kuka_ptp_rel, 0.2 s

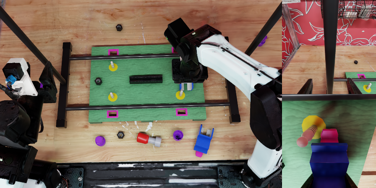R joints 32 110 82 -63 0 32, 303 -122 60, -1 -1 -100, -1 -100 1, 42. L joints -10 28 23 -4 -11 -1, 274 286 243, 99 0 -15, 0 -100 1, 49. Camera -7 3 846, 32 3 -95, -1 -100 -3

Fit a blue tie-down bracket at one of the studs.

R: PTP_REL {A1 0.03, A2 -0.06, A3 -0.26, A4 0.20, A5 0.00, A6 -0.01}
R: GRIP(29.3)
L: GRIP(49.8)
